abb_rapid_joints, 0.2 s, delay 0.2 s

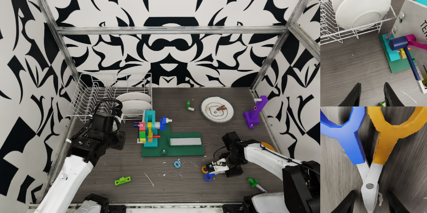R joints 14 79 35 -46 -1 -86, 183 -257 14, 1 2 -100, 99 17 1, 49. L joints -14 55 55 -48 -1 0, 262 233 212, 62 -17 -77, -26 -97 0, 33. Camera -125 73 887, 63 -2 -78, -1 -100 1
T_ROB_R: MoveAbsJ [13.9,78.7,35.3,-46.1,-1.3,-86.2], vmax, fine, tool0;
T_ROB_R: g_MoveTo 49.0;
T_ROB_L: MoveAbsJ [-14.5,55.4,55.4,-48.3,-1.1,0.0], vmax, fine, tool0;
T_ROB_L: g_MoveTo 33.2;

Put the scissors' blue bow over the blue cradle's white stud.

T_ROB_R: MoveAbsJ [13.9,78.7,35.3,-46.1,-1.3,-86.3], vmax, fine, tool0;
T_ROB_R: g_MoveTo 8.2;
